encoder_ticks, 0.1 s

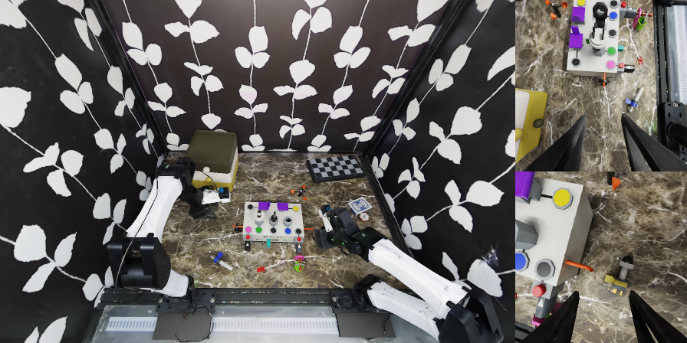R joints 30 56 32 -37 3 16, 212 -196 89, 44 19 -88, 23 -97 -9, 68. L joints -1 86 77 -79 30 86, 260 216 196, 2 -50 -86, -100 -4 0, 50. Camera -118 68 886, 63 -1 -77, 0 -100 1
2391,2689,2408,1631,2085,2227,68,2032,3028,2928,1145,2385,3026,50

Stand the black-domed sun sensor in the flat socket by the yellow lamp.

2418,2719,2396,1622,2160,2340,69,2032,3028,2928,1145,2385,3026,51
